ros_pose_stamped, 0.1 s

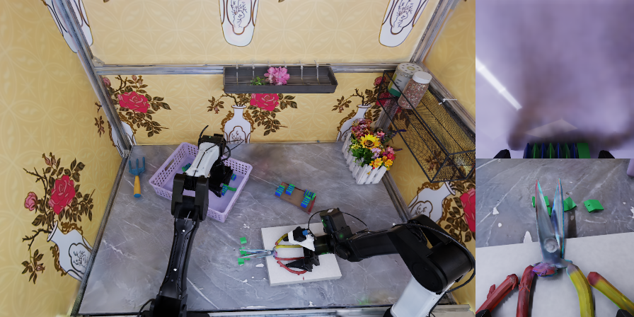R 225 -37 40, -2 87 -49, 100 2 0, 84. L 485 205 21, -7 -16 -98, 91 -41 0, 61. Camera -147 113 910, 67 3 -74, 4 -100 0
right_pose: {position: {x: 0.2253, y: -0.0373, z: 0.0404}, orientation: {x: -0.606, y: -0.616, z: -0.352, w: 0.360}}
right_gripper: {position: 0.0840}
left_pose: {position: {x: 0.4852, y: 0.2051, z: 0.0214}, orientation: {x: 0.837, y: 0.541, z: -0.074, w: 0.048}}
left_gripper: {position: 0.0607}

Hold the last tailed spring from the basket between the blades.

right_pose: {position: {x: 0.2255, y: -0.0373, z: 0.0404}, orientation: {x: -0.606, y: -0.616, z: -0.352, w: 0.359}}
right_gripper: {position: 0.0850}
left_pose: {position: {x: 0.4851, y: 0.2051, z: 0.0218}, orientation: {x: 0.838, y: 0.538, z: -0.078, w: 0.046}}
left_gripper: {position: 0.0559}
